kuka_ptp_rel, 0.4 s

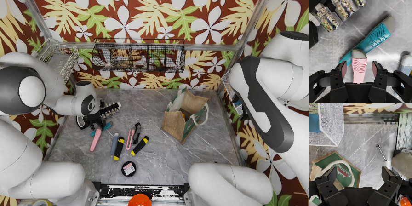R joints -7 -53 -10 -150 -9 99 33, 270 -411 381, 4 -2 -100, -100 0 -4, 85. L joints 1 5 -2 -154 1 146 -43, 353 299 54, -22 1 -98, -8 -100 1, 49. Camera -114 -61 887, 63 0 -77, 2 -100 1

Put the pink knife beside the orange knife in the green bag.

L: PTP_REL {A1 0.00, A2 2.17, A3 0.03, A4 0.16, A5 0.24, A6 1.99, A7 -0.21}
